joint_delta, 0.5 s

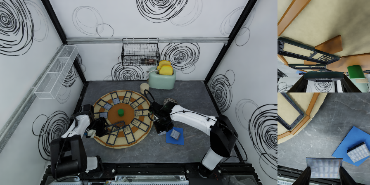R joints 48 99 75 -66 -1 28, 213 -76 105, 0 1 -100, 32 -95 -1, 51. L joints 10 78 44 -52 28 -101, 231 271 83, 17 -45 -88, 93 36 -1, 54. Camera -123 66 885, 64 0 -77, 0 -100 0

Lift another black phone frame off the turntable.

R535536556474500724495 L300517526526490432489
